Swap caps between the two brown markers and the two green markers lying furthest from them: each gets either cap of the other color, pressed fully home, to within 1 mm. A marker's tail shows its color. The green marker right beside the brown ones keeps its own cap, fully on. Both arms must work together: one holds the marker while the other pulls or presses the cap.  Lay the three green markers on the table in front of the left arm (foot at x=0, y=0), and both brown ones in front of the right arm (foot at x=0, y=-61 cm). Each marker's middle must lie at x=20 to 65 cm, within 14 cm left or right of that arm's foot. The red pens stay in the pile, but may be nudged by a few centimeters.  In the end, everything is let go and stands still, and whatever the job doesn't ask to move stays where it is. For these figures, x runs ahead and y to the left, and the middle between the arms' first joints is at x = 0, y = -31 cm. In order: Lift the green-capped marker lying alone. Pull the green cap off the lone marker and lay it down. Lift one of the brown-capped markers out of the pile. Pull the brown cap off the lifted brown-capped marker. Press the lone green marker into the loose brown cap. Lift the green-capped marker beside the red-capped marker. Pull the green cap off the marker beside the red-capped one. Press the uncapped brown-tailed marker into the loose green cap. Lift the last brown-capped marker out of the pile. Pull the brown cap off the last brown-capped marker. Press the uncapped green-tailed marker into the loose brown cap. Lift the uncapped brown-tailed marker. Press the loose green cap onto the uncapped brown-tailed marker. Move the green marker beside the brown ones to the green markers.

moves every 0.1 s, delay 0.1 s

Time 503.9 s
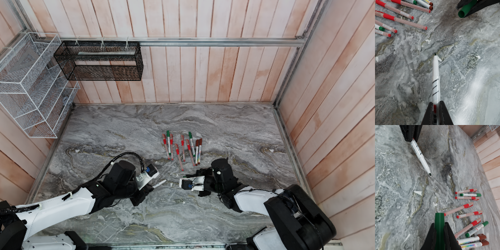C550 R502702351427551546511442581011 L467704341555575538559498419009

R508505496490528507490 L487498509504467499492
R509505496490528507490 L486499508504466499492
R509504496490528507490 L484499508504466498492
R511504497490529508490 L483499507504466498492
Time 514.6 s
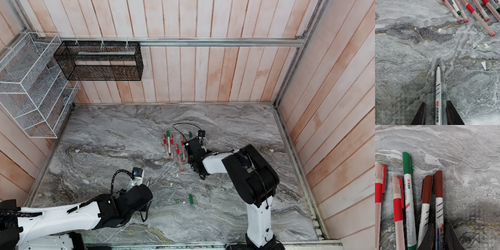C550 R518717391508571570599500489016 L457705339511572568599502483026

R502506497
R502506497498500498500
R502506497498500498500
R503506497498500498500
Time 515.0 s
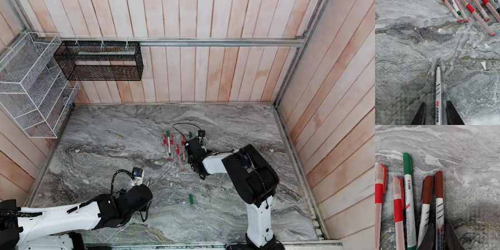C550 R518717391508571570599500489016 L457705339511572568599502483026

R503506497497500498500
R503506496497500498500
R502505496497500498500
R502505496497500498500
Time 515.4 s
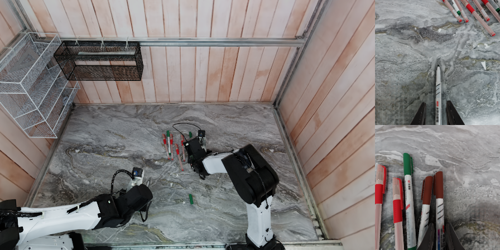C550 R518717391508571570599500489016 L457705339511572568599502483026

R503505496497500498500
R503505497497500498500
R502505496498500498500
R502505496
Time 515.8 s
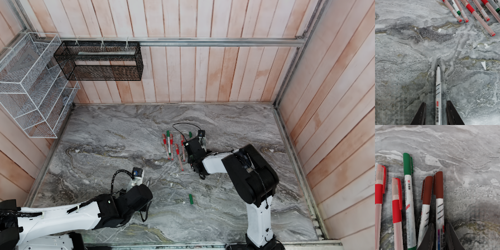C550 R518717391508571570599500489016 L457705339511572568599502483026

R502505497
R502501498
R501497499
R501497500498500499484
R501497500499500499484
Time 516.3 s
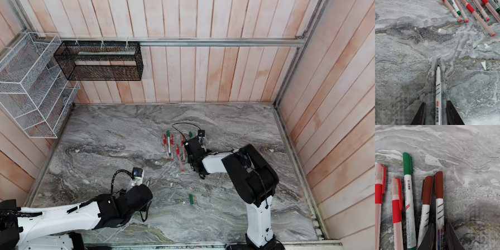C550 R518717391509572569599498489009 L457705339511572568599502483026

R501498500500500500492
R500498499500500500492
R500498500500500500492
R500488500 L502498503502504501510
R500478500 L504497506504507502510
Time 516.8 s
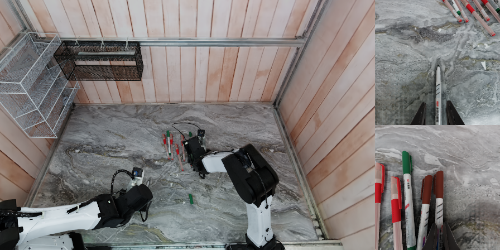C550 R518717391509572569599498489009 L457705339511572569598502483028

R499464499501497501492 L508495510507513504505
R498452497502495502492 L510495512509518506500
R497451494503488504492 L510495513509522507500
R493451495507482507492 L512493513510524508500
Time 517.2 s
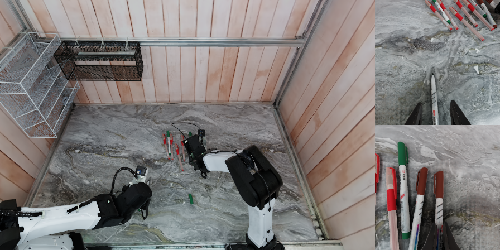C550 R520715387511577563599492493009 L460703342517568572596506472035

R492454495509478508492 L515493513510525507500
R490459494509476508492 L518493512511526507500
R485460497510474509492 L518496512511527507500
R483461498511473510492 L518498512511527507500
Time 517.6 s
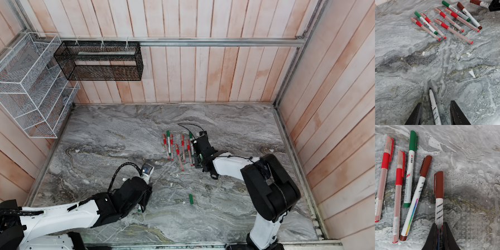C550 R523710379497581559599493514009 L464701347529562573586517452035

R483462499512472510492 L518499512511527507500
R483463499513472511492 L520498511512528506500
R482465499514472511492 L521498511513528505500
R482466499514471511492 L521498510513528505500
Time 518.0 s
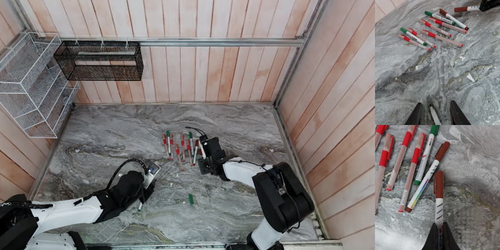C550 R523710373481583553593497537009 L468702352540559570571528435035

R482465499514471511492 L521496510513528504500
R482464499515471511492 L521494510513529504500
R483464498515471511492 L522491511514529503500
R483466495514470510492 L524488512515529503500
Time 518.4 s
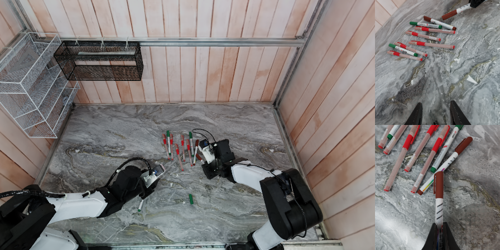C550 R523710368467582547583501556009 L471704355549558565555537425035

R485467493513470510492 L527483513515529502500
R485467491512470509492 L527482513516529502500
R486467489512470509492 L525482512515529502500
R487468488512470509492 L523485510515529502500
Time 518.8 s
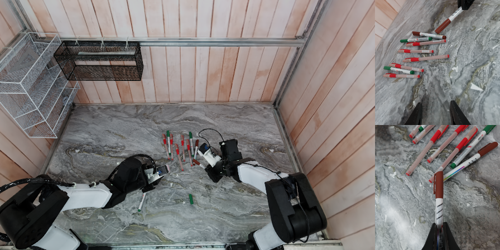C550 R523709363453580537567505574009 L476704360561555557534547418035

R487466490512470509492 L522486509514529503500
R487464492513471509492 L521488508513530503500
R487464497513474509492 L520490506513530504500
R488467498513478509492 L519494504512529505500
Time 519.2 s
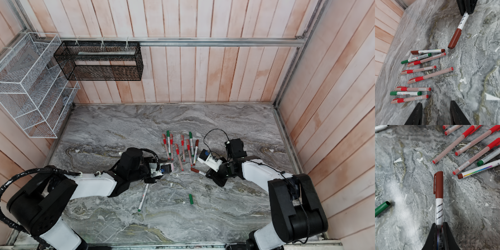C550 R523708356444579522546508588009 L482700365571552548512558419035

R489471502511485509492 L520497501510528505500
R489474506511490508492 L522499499509528505500
R489474511511494508492 L524500495507523504500
R489474514511496508492 L525502489505519503500
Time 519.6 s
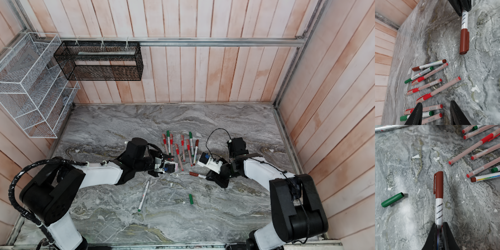C550 R523706353439578515534509594009 L488699369578551536490567426035

R490474515511497508492 L523503486502515502500
R490474516511497508492 L520502486501512500500
R491477515510498507492 L517501488500509499500
R494482511508499505492 L514500489499506498500
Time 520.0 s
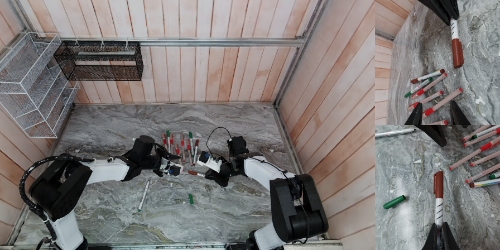C550 R521703355436575517531506595009 L494700368579553530480569431035

R496488507505500503492 L514500490499505498500
R499494504 L514498492499504498500
R500499502 L513498495500503498500
L512497496500502498500
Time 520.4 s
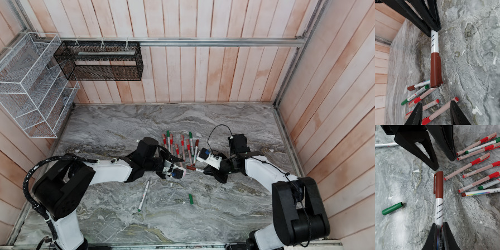C550 R520700357433572520530502595009 L498701366580553527477569431035

L510498496
L508497498499502497500
L506496500499501497500
L504495500500501497500
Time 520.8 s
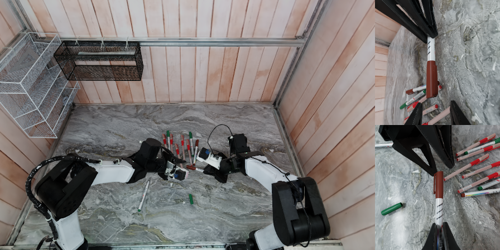C550 R520700357433572520530502595009 L500702365580554527477569431035

L504495500500501497500
L504495499500502497500
L504495499500502497500
L504495499500502497500
L504496498500502498500
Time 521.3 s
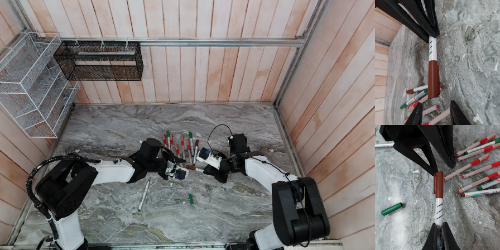C550 R520700357433572520531502595009 L500701365580553527477569431035

L503497498
L502498498
L501499498
hold
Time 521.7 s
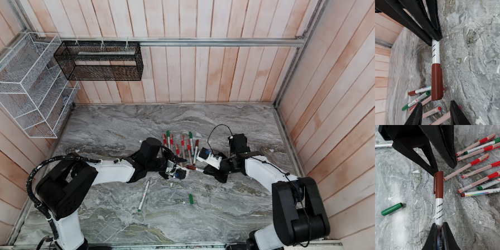C550 R520700357433572520531502595009 L500700365581552526478569431035

hold
hold
hold
L508500497
L515500494500499500500
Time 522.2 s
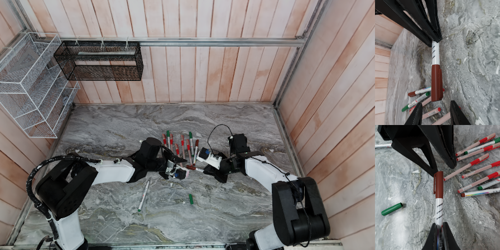C550 R520700357433572520531502595009 L501700365581552526477569431035

L520500493
L518502496501497501500
L509501503501495501500
L502501507501495501500
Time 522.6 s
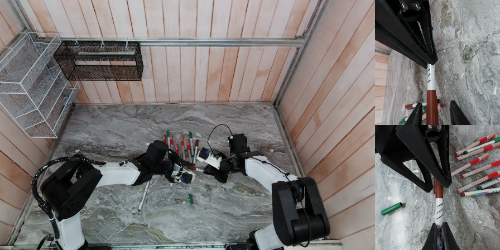C550 R520700357434572520531502595009 L508700360582552523476569432035

L498500509501495501500
L497500508501496501500
L497501507501496501465
L497501507501496501465
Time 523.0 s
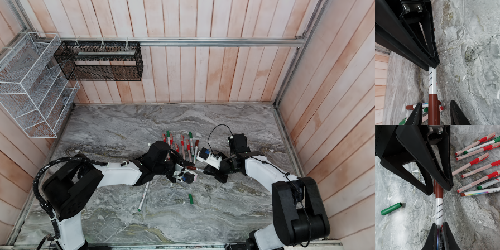C550 R520700357434572520531502595009 L508700361582552524477569431025

L497501506501497501485
L497502505501497501489
L497502505501497501489
L497502504500498501489
L495502504
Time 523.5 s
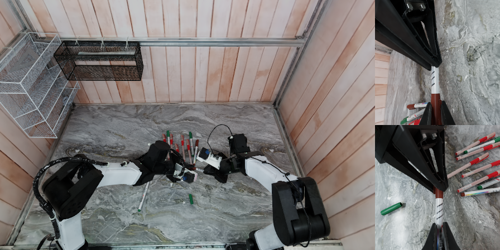C550 R520700357434572520531502595009 L508700361582551525477569432012

L494502504
L492501504
L490501504
L487501505
L484501506
L481501506
L478501506501499501490
R500501498 L472501507
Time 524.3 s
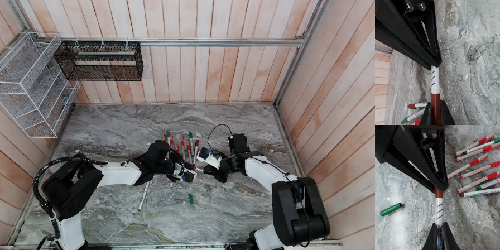C550 R520700357434572521531502595009 L508700362582551525477570432012

R501501498 L469501508
R502501498 L468502508
L476500505
R496499497 L485499498
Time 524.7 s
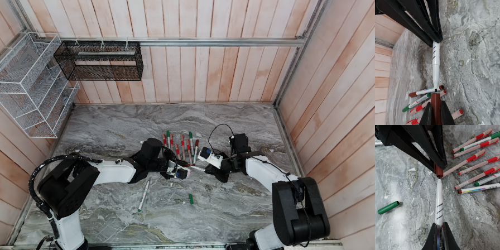C550 R522700358435573521534502594009 L501701366581551528480570431012

R496498499502497501492 L489497494500503501490
R496497500502498501492 L489497493499504501490
R496498501 L488496493499504500490
R497498501 L490495492500504500490
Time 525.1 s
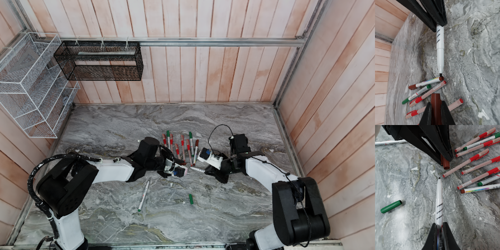C550 R521700357435573520532503595009 L498702368579553530480569430012

R498498502 L494493490500505499490
R499498502 L497493487500505499490
R500499502 L498492487500505498490
R500499502 L498492487500505498490
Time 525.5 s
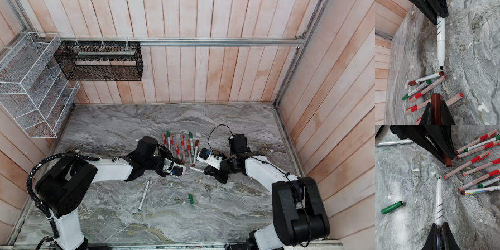C550 R521700357434573520531502595009 L496703369579554531480569430012

L499492488500505498490
L500492490500505498490
L500495493499504499490
L499500495
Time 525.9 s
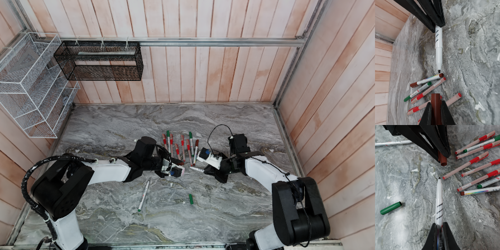C550 R521700357434572520531502595009 L496700367580552529480570431012

L499503497
L500503498
L500502499
hold
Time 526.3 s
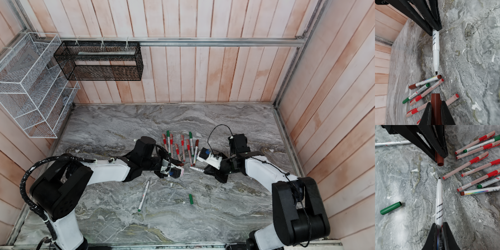C550 R521700357434572520531502595009 L496700366581552527478569431012

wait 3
R510502498 L488499504
R520504496500502500492 L477498508
R529510494500504500492 L464496511
R534515492500506500492 L460493512
R531516492500505500492 L463493508
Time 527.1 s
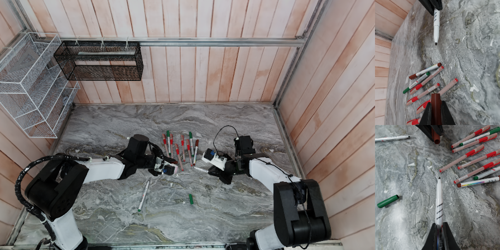C550 R527702356435572523535502594009 L487700370580553529480568430012

R522518495501503500492 L464495505501504499490
R516519499502502500492 L463497503500504500490
R511521500 L464497503499504500490
R507523500 L464496504499504500490
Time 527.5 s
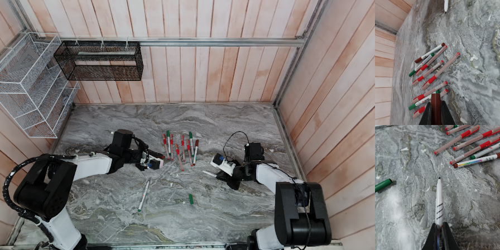C550 R534707354437573526540502591009 L474698374580552530481569430012

R504523501 L464494505499505499490
R502520501 L467491507500505499490
R502517501 L466489508501505499490
R502514501 L466491507500505499490
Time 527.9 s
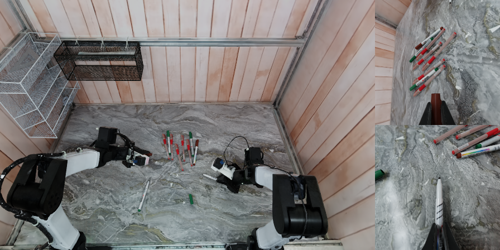C550 R535714354437573526540502592009 L460697378579553530481569430012

R502512501 L468494505499505499490
R502509500 L471497504498505498490
R502507499 L475502502497505498490
R502506498 L486506498495505498490
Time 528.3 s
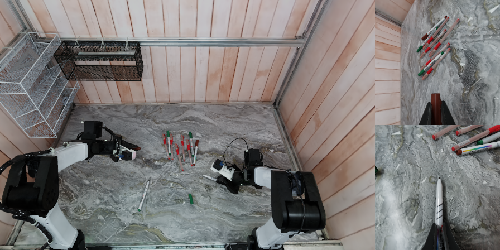C550 R535716355437572527540500592009 L448693382580552532480572433012

R502506498 L495506495495504498490
R502505497498501501518 L502505494496504498490
R502505497498501501518 L504504496496503498490
R501503497498501501515 L504504498496502498490
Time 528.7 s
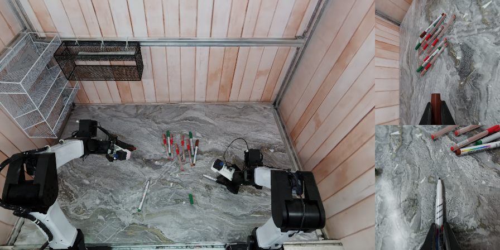C550 R535716355436572528540500592018 L444694382580552530479571433012

R500501498 L504503498496502498490
R500490499 L503503499497501498490
R500480499 L502502499
R496466498499502500520 L502501499
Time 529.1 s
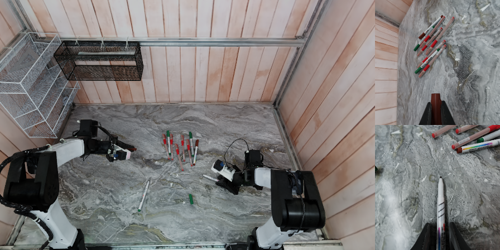C550 R535717354436572527540502591025 L445695381581552528479570431012

R491454500501504500520
R488449500500506500510
R490464497498505499500
R483482494496512498500
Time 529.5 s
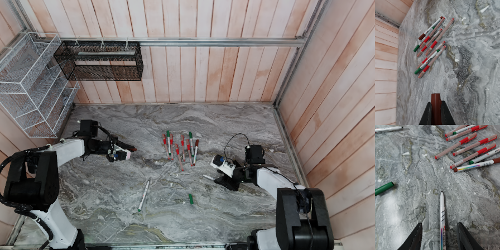C550 R532704354435570530541499591045 L445695381581551527480569431012

R474495490495518497500
R475499491496519497500
R476498498499524498500
R476497505501529498500
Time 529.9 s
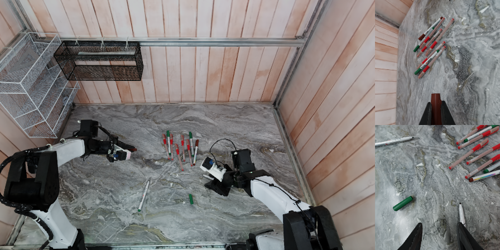C550 R522702347438572530547503588045 L445695381581551527479569431012

R479496506502526499500
R478493509504529500500
R476492511505532500500
R477491510506528501500
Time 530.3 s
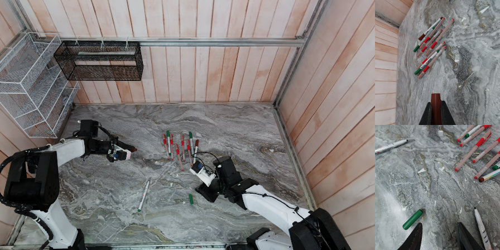C550 R511704343447576539562502579045 L445695381581551527480569431012

R478494511506530502500
R476496512506533502500
R476494511507529502500
R471488513509531504500
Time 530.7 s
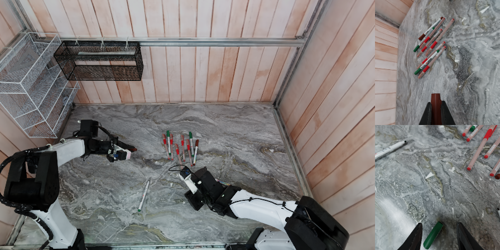C550 R503709338457579544572501569045 L445695381581551527480569431012

R467481516511533506500
R468480515511529507500
R469481513510530507500
R470484510509531505500
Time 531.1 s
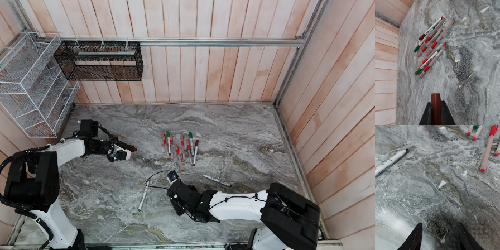C550 R493710337468578553584498554045 L445695381581551527480569431012

R473485507509527504500
R473485504509528504500
R475485502509530503500
R478485503508526502500
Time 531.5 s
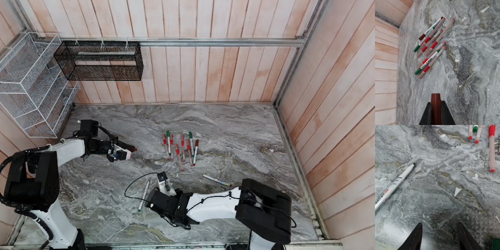C550 R479710335480577561594498533045 L445695381581551527480569431012

R478485501509526502500
R481486500509527500500
R482487500509524500500
R484487499509522499500
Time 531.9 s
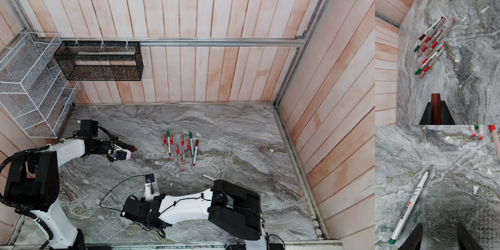C550 R469709333490577563599499517045 L445695381581551527480569431012

R492487500509521498500
R491486501509519498500
R494486501510516498500
R499486502510513497500
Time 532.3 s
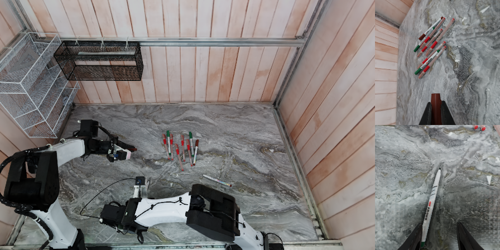C550 R461710331500577564600500500045 L445695381581551527480569431012

R500486503510511497500
R500486503510509497500
R499486504510507497500
R499486504510506497500
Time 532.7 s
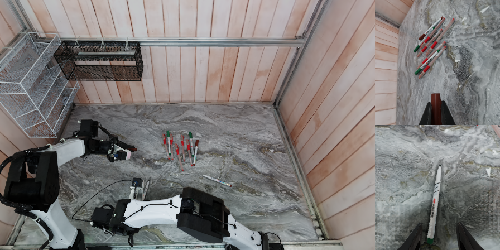C550 R458710330507577563600499490045 L445695381581551527480569431012

R498486504510506497500
R497486504510506497500
R500486504510504497500
R503486505510503497500
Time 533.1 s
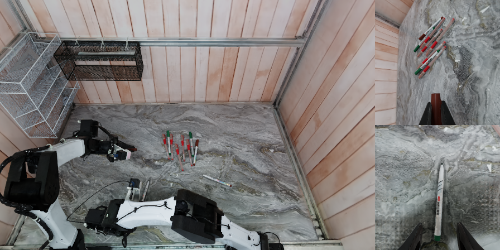C550 R456710329511577563599499485045 L445695381581551527480569431012

R506486506510502497500
R503486506510501498500
R502486507511500498500
R502486507511500498500
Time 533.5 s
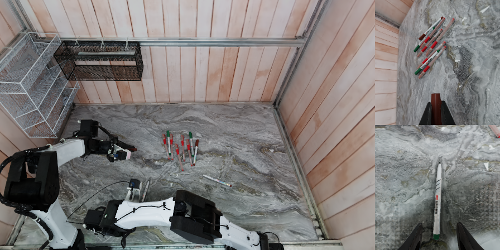C550 R457709329513577563599497484045 L445695381581551527480569431012

R501488507510500498500
R501490507508500499500
R501493506506500499500
R501496504504500499500
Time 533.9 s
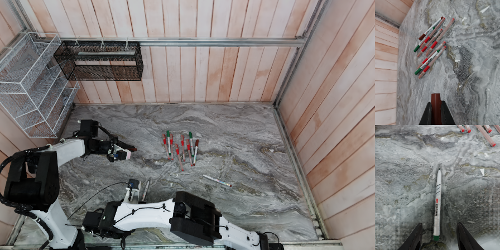C550 R457707329513573567599498484045 L445695381581551527480569431012

R501498502
hold
hold
hold
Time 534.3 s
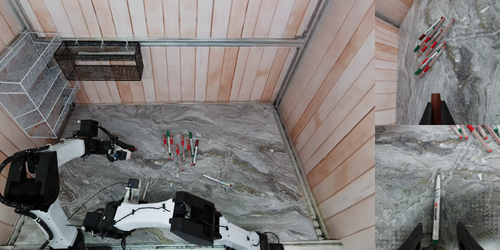C550 R457706331514570570599497483045 L445695381581551527480569431012

hold
R500507509499502501483
R501513518499503501483
R502520523499503501491
